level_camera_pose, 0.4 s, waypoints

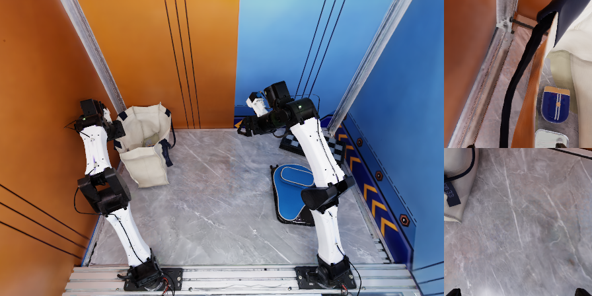R 94 555 568, -54 74 41, 81 32 49, 79. L -470 652 650, -12 78 62, 94 -12 33, 49. Camera 879, -1 76 65, 100 1 0
R524639392446574541581532549079 L383663413488578562594488533049

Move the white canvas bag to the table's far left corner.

R524639392446574541581532549080 L384656408486577562594490533050
